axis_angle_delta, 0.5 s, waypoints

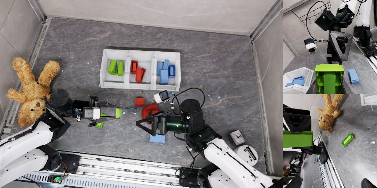R 171 -42 162, 7 95 -31, 46 -31 -83, 87. L 176 58 214, 5 -100 -2, -93 -3 -37, 30. Camera -28 -41 878, 39 3 -92, 11 -99 2

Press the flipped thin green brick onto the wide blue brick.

right position: 0.2 3.7 6.0; rotation: 0.95 0.19 0.26 19.4; gripper: 8.8
left position: -0.5 0.1 0.8; rotation: -0.31 -0.94 -0.17 3.9; gripper: 1.8
